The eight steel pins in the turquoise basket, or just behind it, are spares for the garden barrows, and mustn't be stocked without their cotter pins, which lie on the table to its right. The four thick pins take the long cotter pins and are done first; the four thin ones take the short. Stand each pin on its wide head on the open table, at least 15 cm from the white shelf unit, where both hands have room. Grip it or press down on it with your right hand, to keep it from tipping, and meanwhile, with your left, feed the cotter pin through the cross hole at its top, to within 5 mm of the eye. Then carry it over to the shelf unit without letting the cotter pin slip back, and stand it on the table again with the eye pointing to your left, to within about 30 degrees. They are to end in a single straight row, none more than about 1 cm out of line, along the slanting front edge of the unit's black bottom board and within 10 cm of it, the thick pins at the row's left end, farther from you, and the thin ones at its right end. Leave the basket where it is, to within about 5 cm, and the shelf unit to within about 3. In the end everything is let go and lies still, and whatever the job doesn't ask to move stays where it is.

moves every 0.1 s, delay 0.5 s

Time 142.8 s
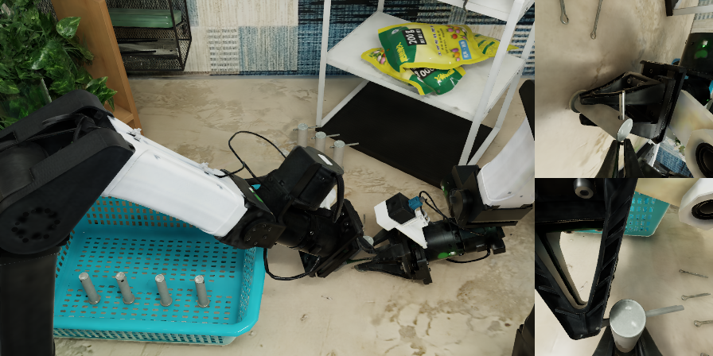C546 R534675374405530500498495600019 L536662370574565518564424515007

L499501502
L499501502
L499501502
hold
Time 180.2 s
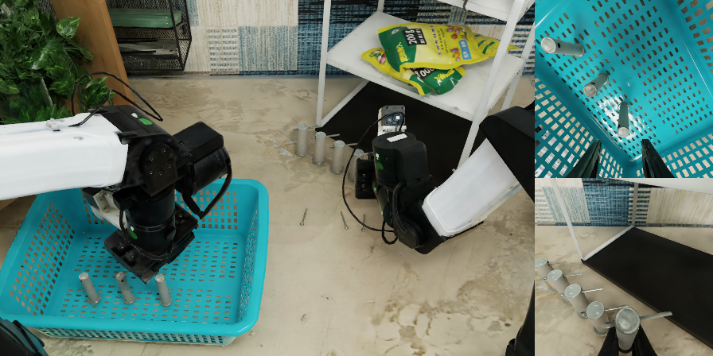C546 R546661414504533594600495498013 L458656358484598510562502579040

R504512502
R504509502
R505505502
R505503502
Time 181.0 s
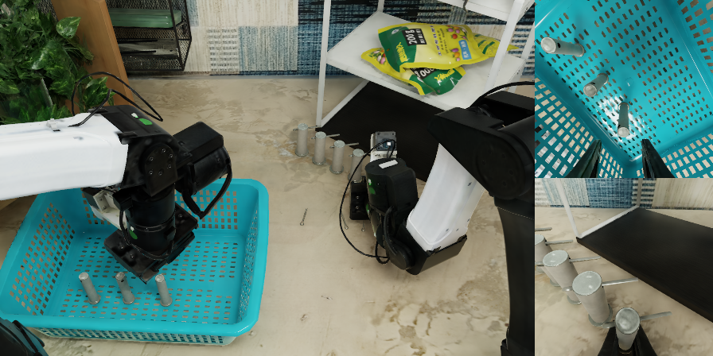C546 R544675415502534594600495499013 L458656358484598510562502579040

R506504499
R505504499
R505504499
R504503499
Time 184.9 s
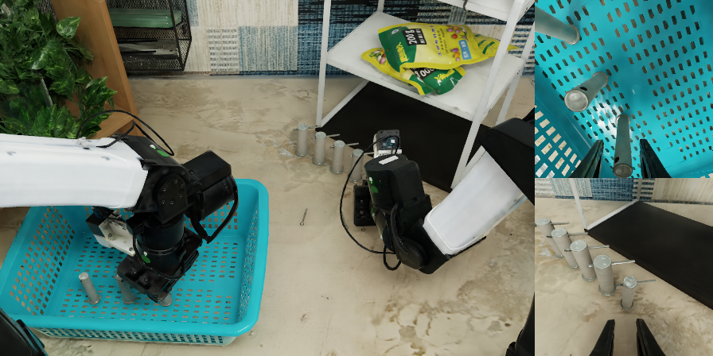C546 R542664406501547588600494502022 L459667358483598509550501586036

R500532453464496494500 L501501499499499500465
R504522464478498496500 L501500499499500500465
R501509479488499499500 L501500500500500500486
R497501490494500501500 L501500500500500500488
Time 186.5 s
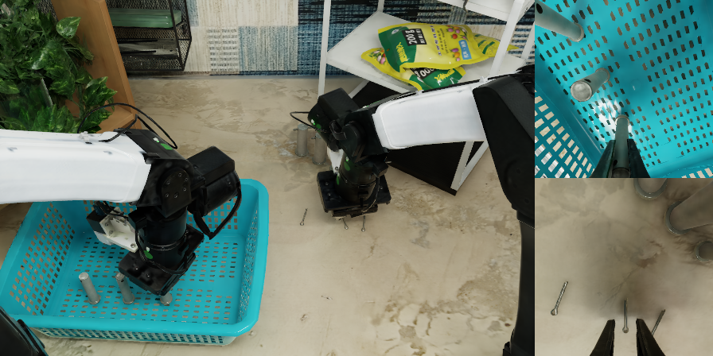C546 R531673394498596529598496519022 L459664357482598507549503587013

L500491503
L500494502
L499498501
hold
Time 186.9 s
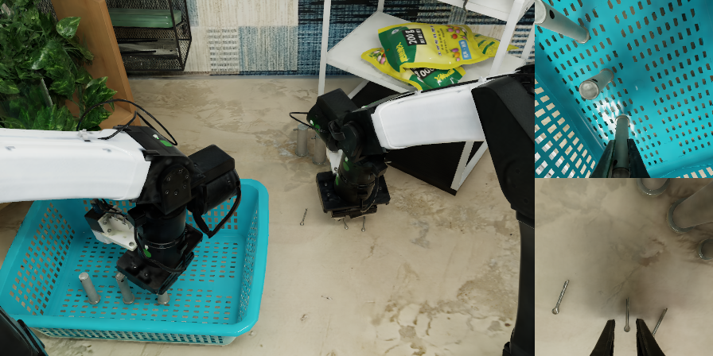C546 R530674393498596528598496519022 L458664357482598506549504587013

hold
hold
R500502502
R501505504
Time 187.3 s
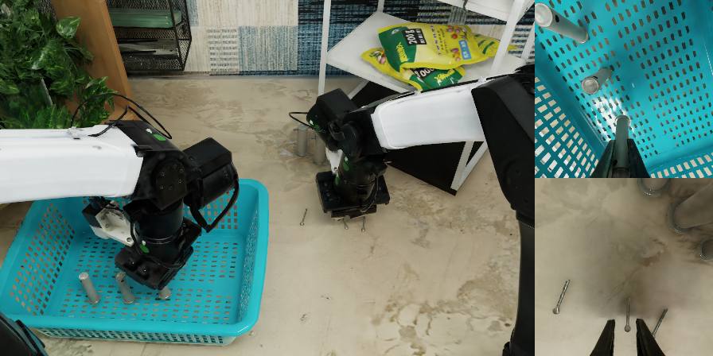C546 R530674393498596528598496519022 L459661357483598508549501587013

R501506504
R500507505
R500505505
R501505504
R501505504
R502506503
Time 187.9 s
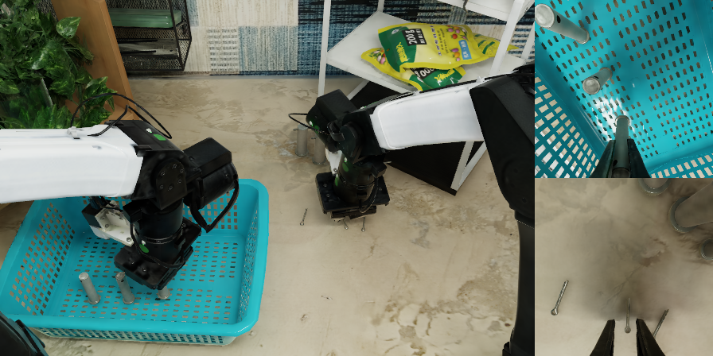C546 R530675393499596527598496519022 L459661357483598508549502587013

R503506502
R503505501
R504504500
R504504500
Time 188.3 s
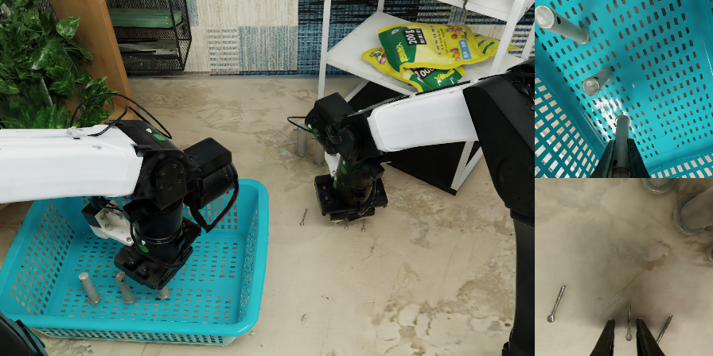C546 R530676394498596528598496519022 L459661357483598508549501587013

R504504499
R503504498
R502503498
R502503498
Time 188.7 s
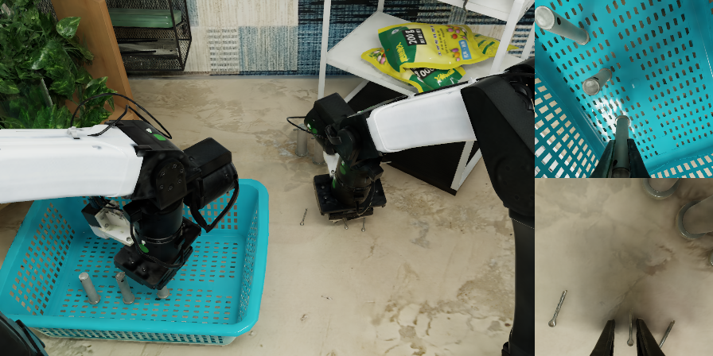C546 R530676395498596529598496519022 L459661357483598508549501587013

R502502498500500499478
R502502499500501499478
R503501499499501499493
R503501499
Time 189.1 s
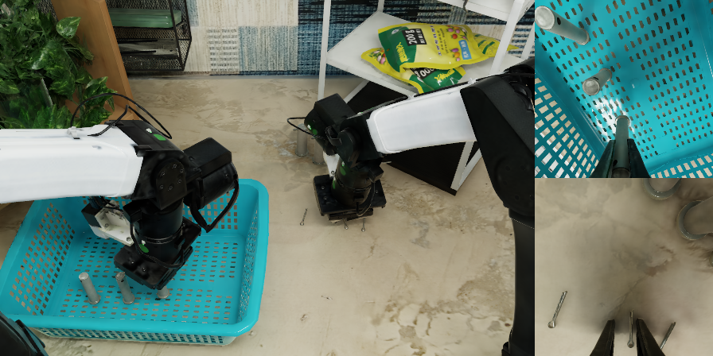C546 R529677395498596529598496519022 L459661357483598508549501587013

R503501498
R503501498
R503494498
R503488498
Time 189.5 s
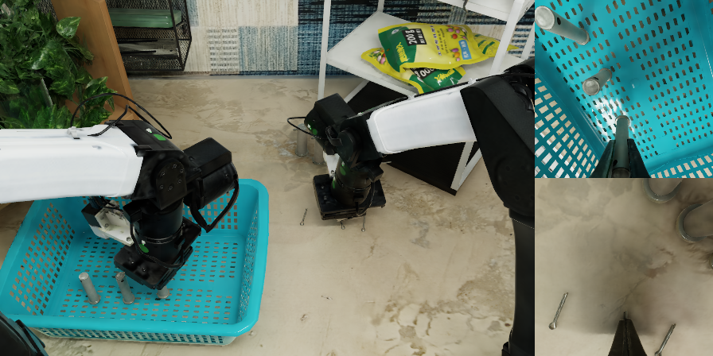C546 R529677395497595530598497519001 L459661357483598508549501587013

R500470497499499499499
R497451497500498499499
R486448496501496501499
R477450495503494502499
R475478490503493502499
R478503488501493501499
R487514492501495501499
R492517498502498501499
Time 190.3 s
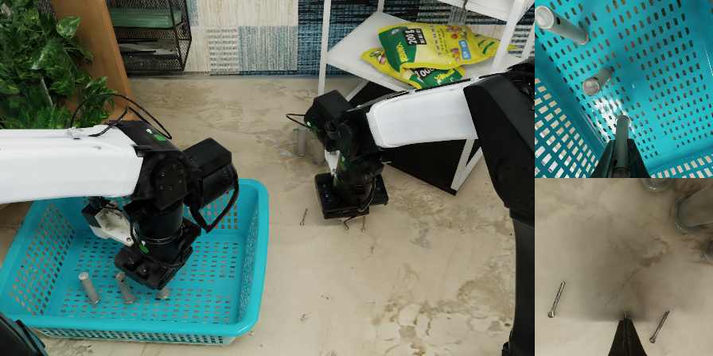C546 R530673394500597526598495520001 L459661357483598508549501587013

R493516502502498501499
R492514504503498502499
R491510505503498502499
R492507504503499502499
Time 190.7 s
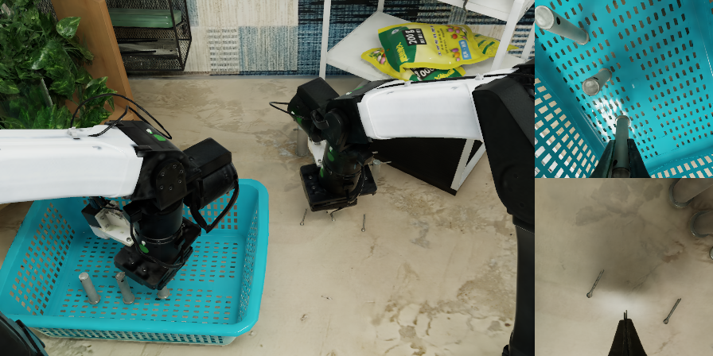C546 R524669391497596527596495526001 L459661357483598508549501587013

R492503504503499502499
R493501503502499502499
R494501501
R495501500
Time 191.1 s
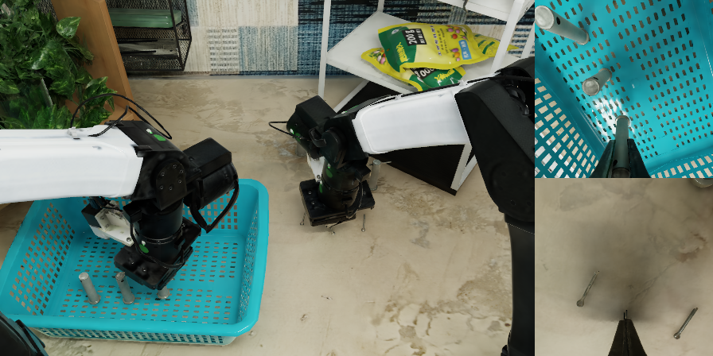C546 R524675390498597526596495527001 L459661357483598508549501587013

R496501499501499500519
R496500499501499500519
R496500498500499500514
R496500498
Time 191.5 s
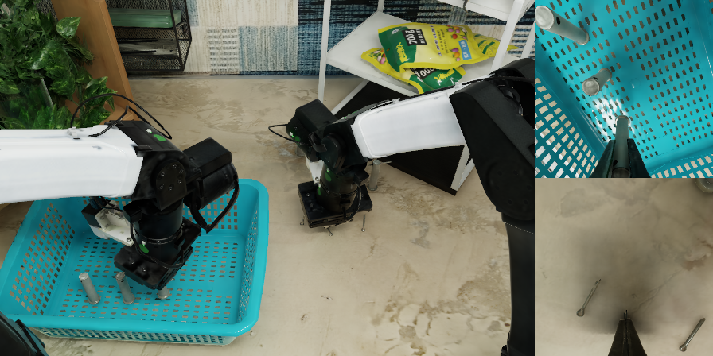C546 R524676392496596528596496527001 L459661357483598508549501587013

R497500498
R497500498
R497498498
R498497498
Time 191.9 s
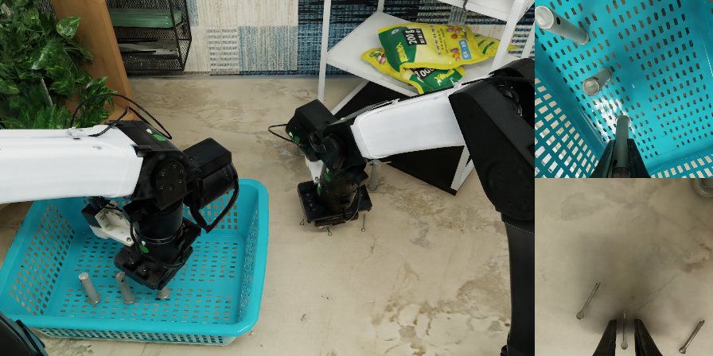C546 R523677392497596529596495527019 L459661357483598508549501587013

R499488498500499501500 L507494502499504500490
R501480498 L514487504499508500490
R512471490506493506530 L530471509500518500490
R522463483513486511530 L545458512500527500490
R537457473523477519516 L553449513499534501490
R541453476532471527500 L552446512498537503490
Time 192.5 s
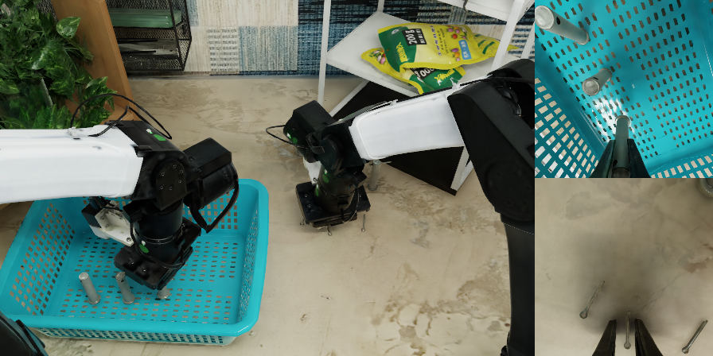C546 R523677392497596529596495527019 L459661357483598508549501587013

R543457479539466531500 L549447510497539505490
R537459481543462533500 L546448508497540506490
R530467481544459532500 L546463507497540507490
R526474477545457531500 L546478507497541507490
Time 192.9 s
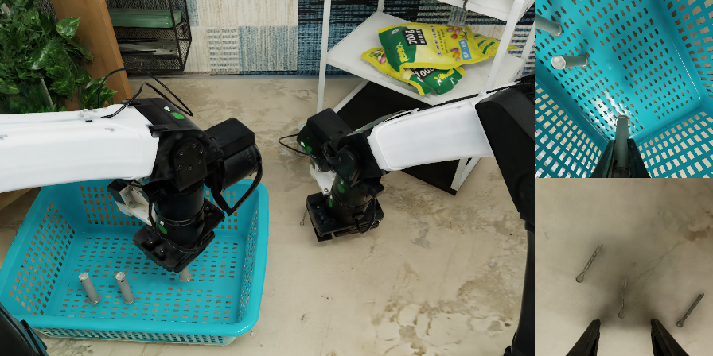C546 R528674383491595530593498536049 L470652361488598513564498577013

R514479479539460525500 L546509507497541508490
R503479480536464520500 L549531508497541507490
R490476488529471513500 L553547509498541505490
R490476493523481509500 L562550513499541500490
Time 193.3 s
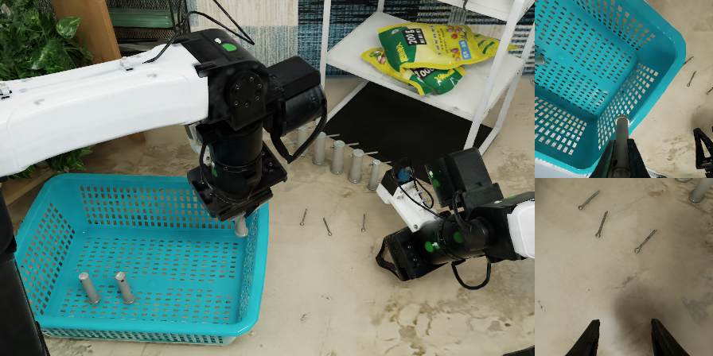C546 R551669370455573551580509559049 L493632367497598519589495545013

R492478499517489505500 L569549516500541496490
R496483501511494504500 L573546518501541494490
R498486502507497503500 L566542516501537493490
R499488502505498503500 L557539512501532494490
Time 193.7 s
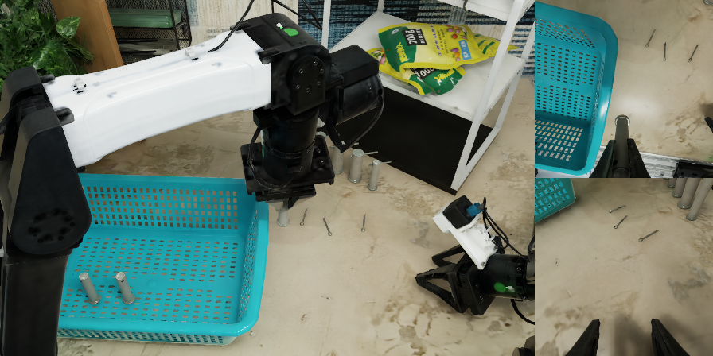C546 R559671365431552551563508577049 L505637369495598518599503512013

R500490503504499502500 L540529506501522494490
R501493503503500502500 L529521504501514494490
R501496503 L521514501501508494490
R501498502 L516515500501505496490
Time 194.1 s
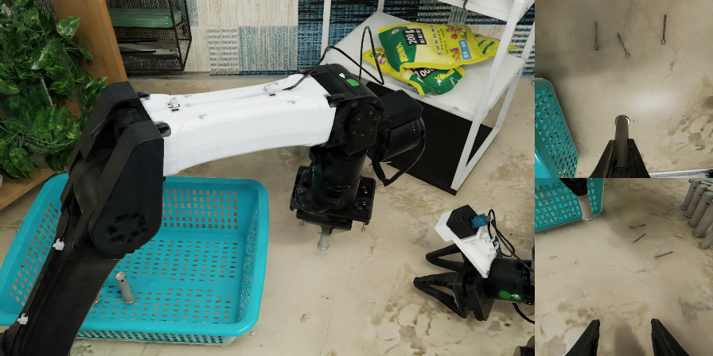C546 R556668363423542548552498585049 L525656373499599516595506471013

L512517498500503497490
L511517498499503497490
L511515497499502498490
L511513497499502498490
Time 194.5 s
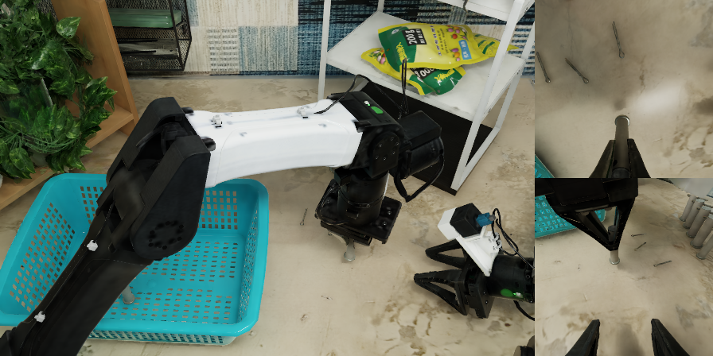C546 R556666364422538549551496586049 L531663374503599517590504456013

L510511498499502498490
L510510497499502498490
L509510497
L509510497
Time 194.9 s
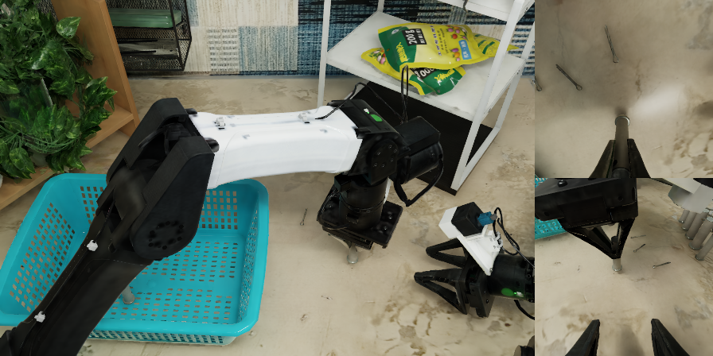C546 R556665364421538549551496586049 L532666374505598517589504454013

L508510496
L508510496
L507508496
L506505497
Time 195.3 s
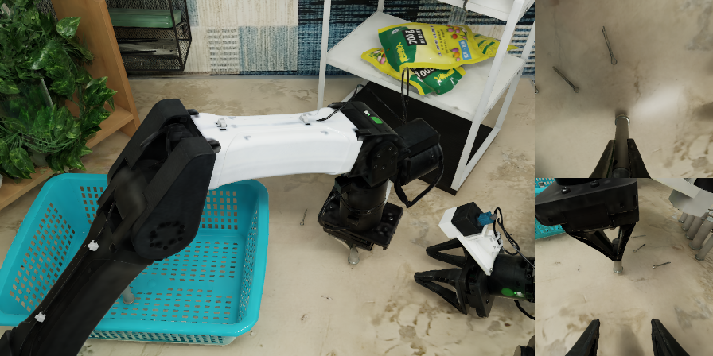C546 R556665364421538549551496586049 L533666374505598517589503454013

L503502499
hold
hold
L501503500
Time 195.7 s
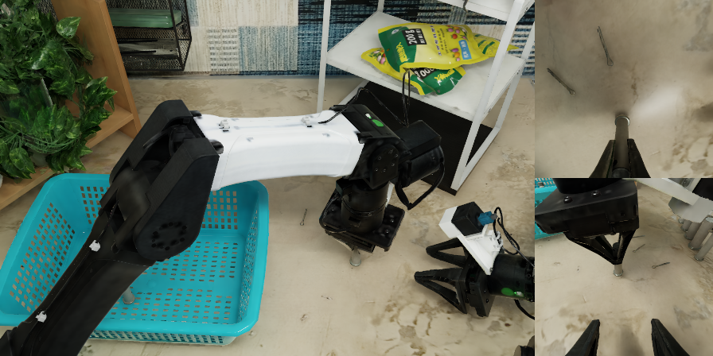C546 R556665364421538549552496586049 L534668374506598517588503453013

L501506500
L500506500
L499506499
L499506499
L499506499
L499506499
L498506499
L498506499
L498506499
L498503499500500501526
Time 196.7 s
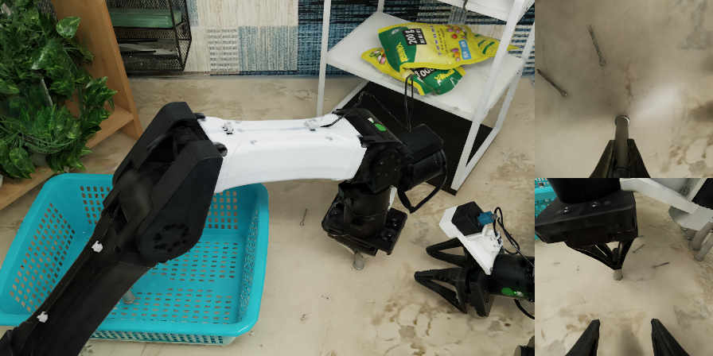C546 R556665364421538549552496586049 L535669374507598517588502452013

L498500499500500501526
L498496499499500501521
L498489499
L498483500
L499478501
L498466503501497499500
L496457503501496498500
L490447509500486495484
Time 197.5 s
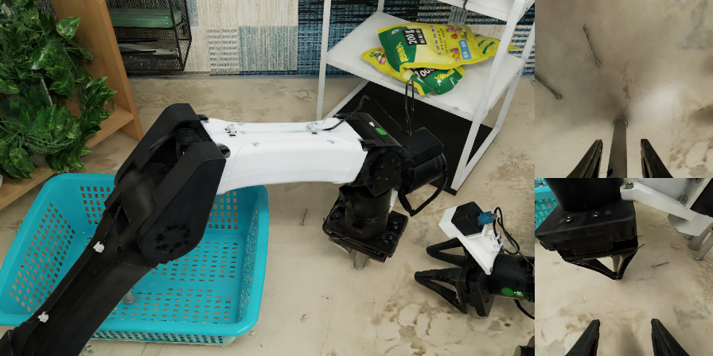C546 R556665364422538549552496586049 L535670373507598516588501452038

L484439514499476492484
L475456522496465493491
L469474529494457495500
R495498502500497500495 L466503531490453500500
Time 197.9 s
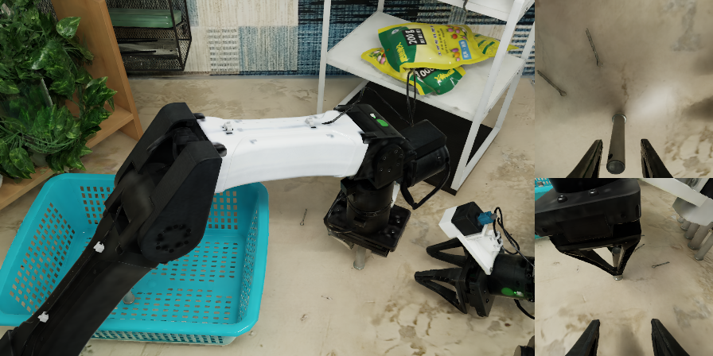C546 R556665364422538549552496586049 L536665374508598516588501452038

R491495505500493501495 L467526530486453504500
R481494512500485502500 L475534521486461505500
R472495516500478504500 L478535512487469507500
R468504514500473505500 L484514503491480505500
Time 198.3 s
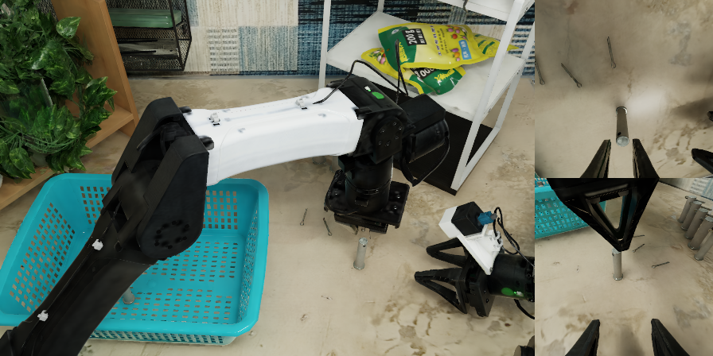C546 R556665364422538549552496586049 L534659377508599514595496470023

R469512511502471506500 L493493500497488501500
R476516502501476506500 L496485500500493499500
R482515495501480506500 L495487500500496500500
R489507489501487506500 L495491500500497500500
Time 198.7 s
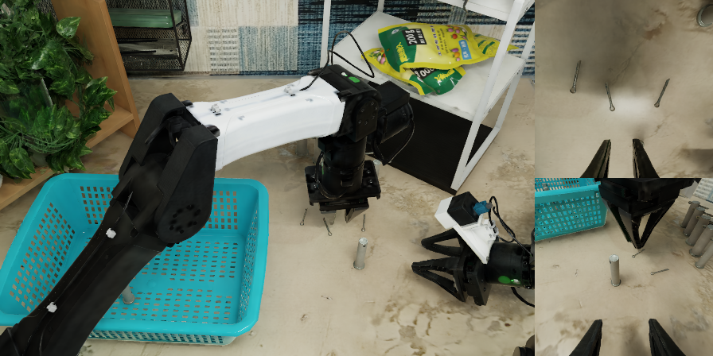C546 R553664369417538540542496591045 L524672389499600503599500516023

R492502488500492505500 L495495501501497500500
R493498487499495505500 L495497501501497500500
R493498488498497505500 L495496502501497500500
R493498488497497504500 L497490504502497499500
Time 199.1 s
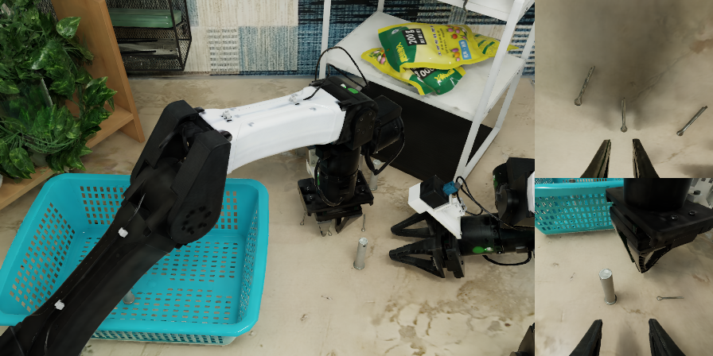C546 R546669377409536522522496598045 L523674389498600500597502523023

R494499488496497504500 L497487504502497499500
R495500489496498503500 L496487503501497499500
R497501491496499503500 L496486503
R498502494497500502500 L496486503
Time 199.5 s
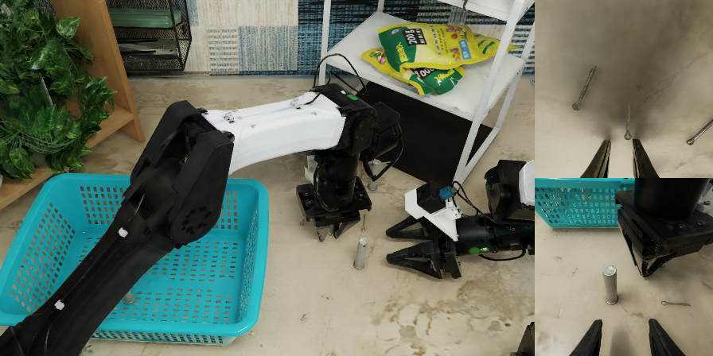C546 R545670377408535517515492599045 L522678388497600499597503523023

R499502497 L496486503
L496487503
L497487502
L497487501
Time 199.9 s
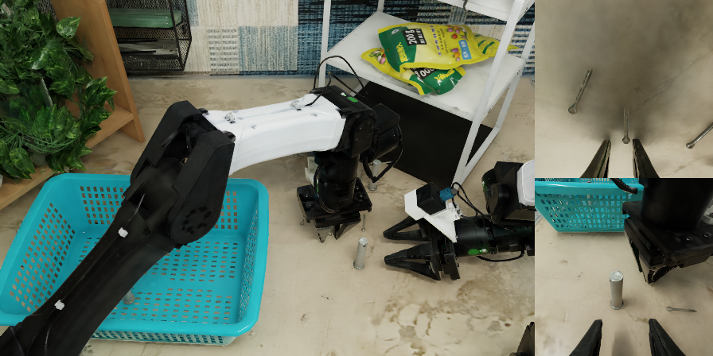C546 R544669375406532514513494599045 L523678388497600499597503523023

L497488501
L498492500
L498498499
L499503499
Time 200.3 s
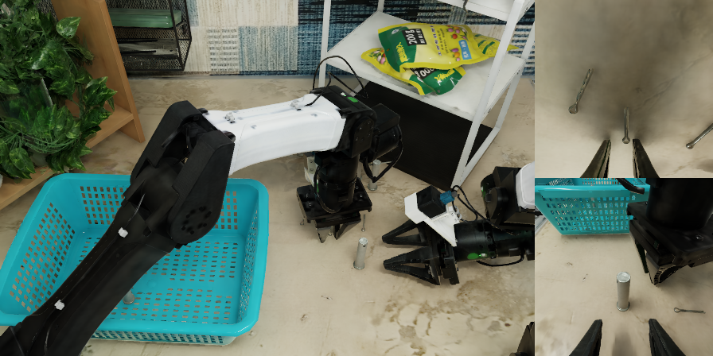C546 R544670374406531514513496599045 L523678388498600499597503524023

L500503499
L500503500
L500503500
L500503500
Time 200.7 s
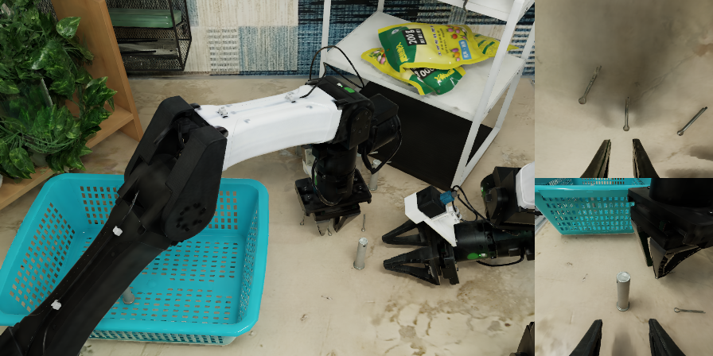C546 R544670374406531514513496599045 L522674389499600500597501525023

L500503500
L500503500
L500503500
L500503500
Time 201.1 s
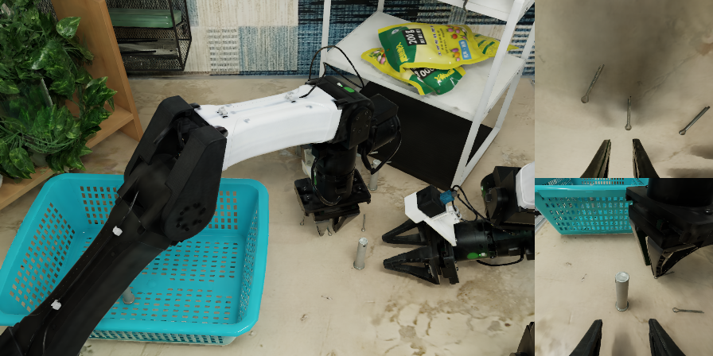C546 R544670374406531514513496599045 L522674389498600500597502525023

L500503500
L500503500
L500503500
L500503500
L502506501
L504508501500501501500
L504508501
L505511502
L505512501
L505510502
L505509502
L505509502
L505510502
L504511501
L503511500
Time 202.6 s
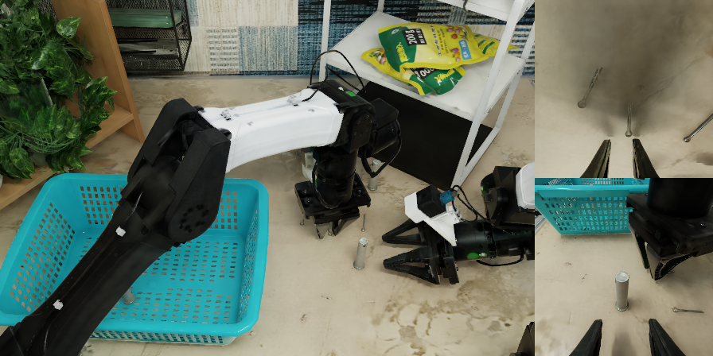C546 R544670374406531514513496599045 L522676389497600499597503525023

L502511499
L501511499
L501510499
L501510498
